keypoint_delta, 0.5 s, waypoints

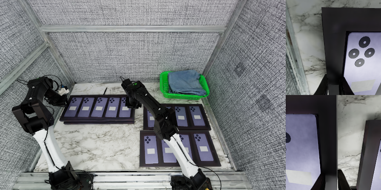R -68 709 474, -11 98 15, 99 12 -2, 19. L -545 716 495, 15 98 9, 99 -15 -4, 20. Camera 800, 0 77 64, 100 0 0

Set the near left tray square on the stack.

R499520511509502496486500497 L501512510482504497506499496
